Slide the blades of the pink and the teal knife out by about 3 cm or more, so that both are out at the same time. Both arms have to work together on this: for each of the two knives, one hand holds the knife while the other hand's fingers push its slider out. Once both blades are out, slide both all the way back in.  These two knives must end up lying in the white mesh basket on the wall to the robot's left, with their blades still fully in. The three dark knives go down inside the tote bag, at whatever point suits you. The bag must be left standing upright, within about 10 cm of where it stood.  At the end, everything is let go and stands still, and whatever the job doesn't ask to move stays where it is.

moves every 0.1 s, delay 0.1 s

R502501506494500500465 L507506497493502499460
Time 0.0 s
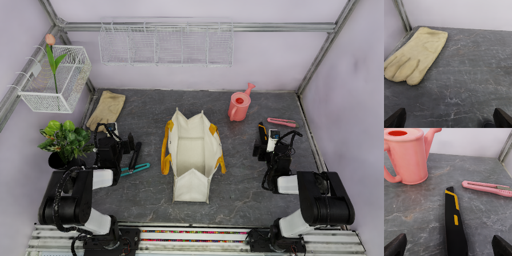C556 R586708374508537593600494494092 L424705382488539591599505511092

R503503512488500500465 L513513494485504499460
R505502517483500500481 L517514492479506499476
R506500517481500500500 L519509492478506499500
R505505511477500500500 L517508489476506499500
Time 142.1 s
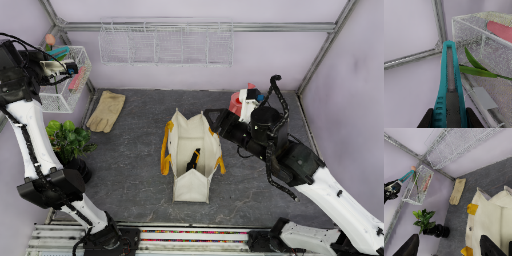C556 R517624346438529573560577521066 L383616400479533592485592464033

L500497498
L500498499
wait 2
L500504502497500501490
L500510505493500501490
L500521511487500501490
L499536519480500501490
L497553524476501500490
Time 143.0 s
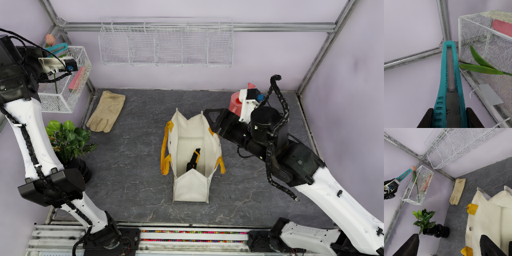C556 R518624346438529573560577521066 L385612400478532592484592464033

L495564522474501499490
L495563517477503500490
L497553513481504501490
L499545512485506502490
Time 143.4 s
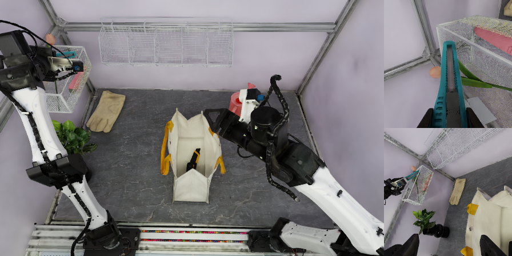C556 R518624346438529573560577521066 L384623406478547586483585450033

L500539515488507502490
L500536515490507502490
L500533514491507501490
L501528511492506500490
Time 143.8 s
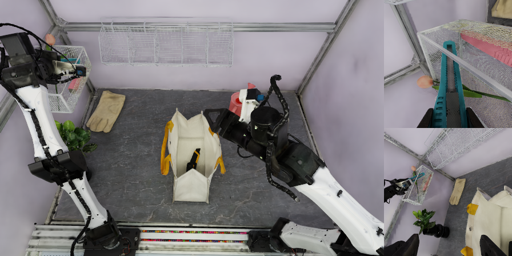C556 R518624346438529573560577521066 L384629408480552583479580444033

L502525509493505500490
L502523508494504499490
L502522507494503499490
L502520506495503499520
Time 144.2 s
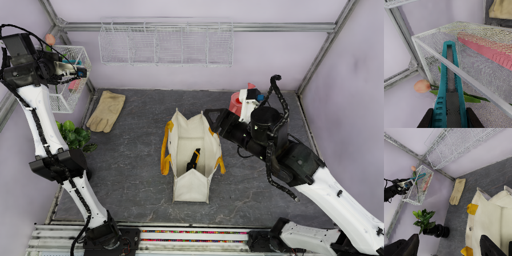C556 R518624346438529573560577521066 L384631409481553582477579443033

L502518506495503499520
L501517505495503499518
L501512504497502499500
L501509502
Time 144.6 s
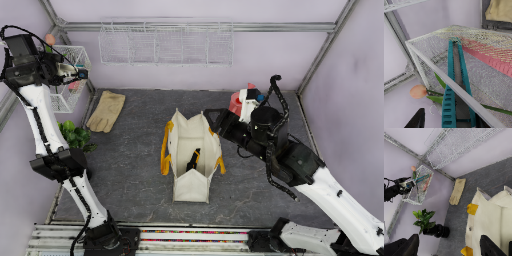C556 R518624346438529573560577521066 L384634411483556581476578442052

L501505500
L501497497
L501493494
L500487489502500501500
